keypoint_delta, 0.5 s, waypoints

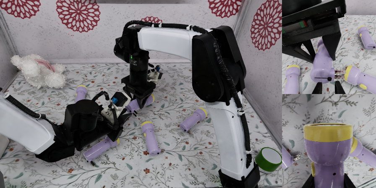R -5 460 496, -2 100 -5, 74 -2 -68, 36. L -43 458 439, 62 27 73, 69 25 -68, 21. Camera 574, 1 65 76, 100 -1 0

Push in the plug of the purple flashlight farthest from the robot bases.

R484499486527499476475501526 L502500498497496505503497499
